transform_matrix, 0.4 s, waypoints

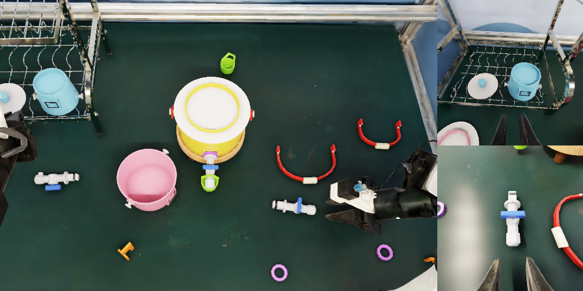R 238 -281 44, 13 75 -65, 99 -16 0, 30. L 378 332 188, 90 6 -43, 7 -100 1, 14. Camera -4 4 866, 43 -6 -90, -3 -100 5
right matrix: 0.104 0.987 0.126 0.238 0.645 -0.163 0.746 -0.281 0.757 0.003 -0.654 0.044; gripper: 0.030
left matrix: 0.425 0.066 0.903 0.378 0.033 -0.998 0.058 0.332 0.905 0.006 -0.426 0.188; gripper: 0.014

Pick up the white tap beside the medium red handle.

right matrix: 0.109 0.984 0.139 0.244 0.631 -0.176 0.755 -0.248 0.768 0.006 -0.641 0.019; gripper: 0.031
left matrix: 0.427 0.066 0.902 0.378 0.033 -0.998 0.057 0.332 0.904 0.006 -0.428 0.188
